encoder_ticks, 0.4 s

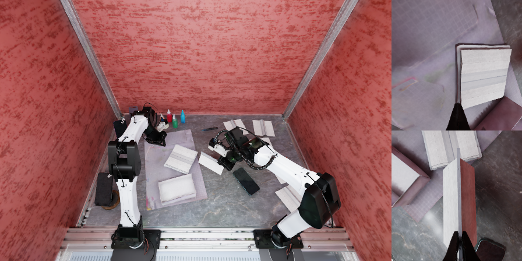R joints 34 91 74 -48 -13 -19, 296 -65 146, 22 41 -89, 83 -56 -5, 3. L joints -1 126 110 -71 23 18, 437 226 89, 4 -39 -92, -36 -86 35, 0. Camera -118 62 891, 63 -1 -77, 0 -100 1
2434,3088,2893,1506,1898,1836,3,2031,3485,3303,1241,2308,2253,0

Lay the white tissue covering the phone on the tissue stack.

2472,3221,3071,1489,1903,1829,0,2031,3485,3303,1241,2308,2253,0
